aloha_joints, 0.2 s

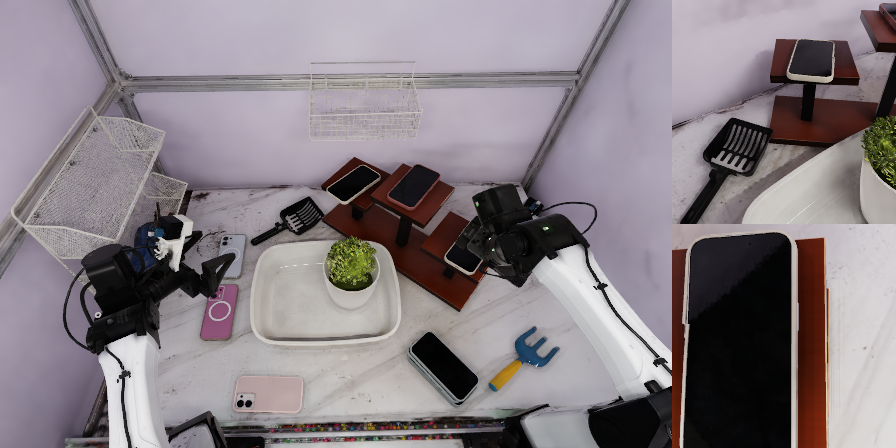R joints 17 79 84 -67 21 55, 319 -268 247, 51 -22 -83, -63 -76 -19, 88. L joints 26 57 50 -18 60 20, 307 290 299, 78 -59 -22, -60 -80 2, 89. Camera -116 57 878, 64 -1 -77, -2 -100 0
[0.449, 0.993, 0.875, -0.307, 1.042, 0.352, 1.00, 0.292, 1.383, 1.461, -1.163, 0.368, 0.953, 0.99]

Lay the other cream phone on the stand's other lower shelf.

done
